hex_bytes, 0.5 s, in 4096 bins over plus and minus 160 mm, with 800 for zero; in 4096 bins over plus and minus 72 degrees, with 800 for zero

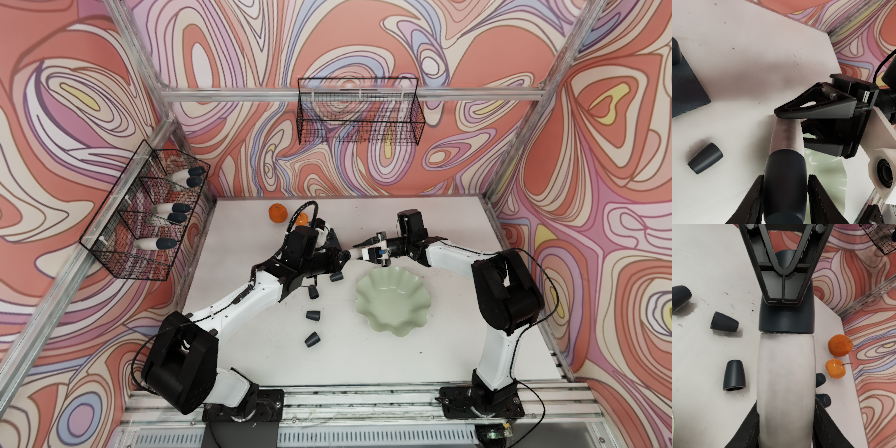R 63 753 501, -93 36 8, -16 -60 78, 33. L 10 711 456, 64 56 52, 75 -61 -26, 32. Camera 896, 0 78 63, 100 1 0

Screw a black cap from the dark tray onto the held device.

8067FC7F9862800830FFF7FE7FF809805804E10BBE
